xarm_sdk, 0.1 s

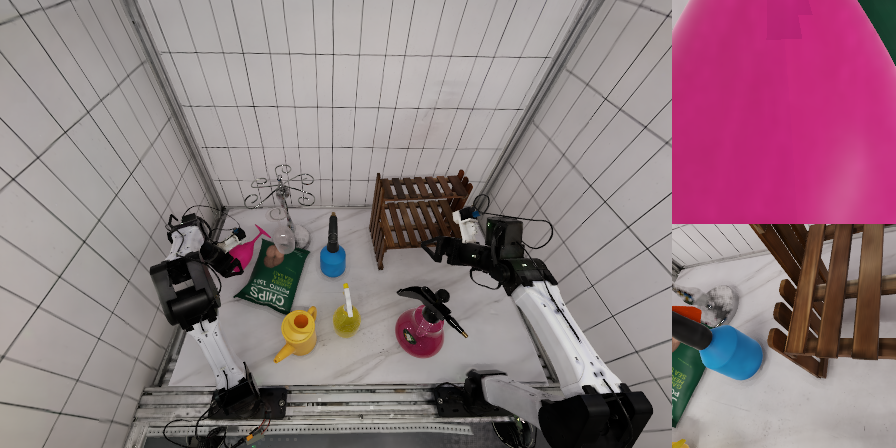R 331 -212 282, 67 49 -56, 25 -85 -46, 93. L 399 424 78, 22 -29 -93, -67 -74 8, 80. Camera -117 84 894, 65 -2 -76, -1 -100 2
right.set_servo_cartesian([330.8, -212.2, 281.6, -140.9, -43.8, -13.1])
right.set_gripper_position(850)
left.set_servo_cartesian([398.7, 424.4, 77.8, 175.3, -20.7, -40.4])
left.set_gripper_position(729)

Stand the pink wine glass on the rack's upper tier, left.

right.set_servo_cartesian([325.0, -205.7, 309.6, -140.4, -52.6, -10.1])
left.set_servo_cartesian([399.8, 433.6, 107.9, 172.3, -23.2, -32.7])
left.set_gripper_position(350)
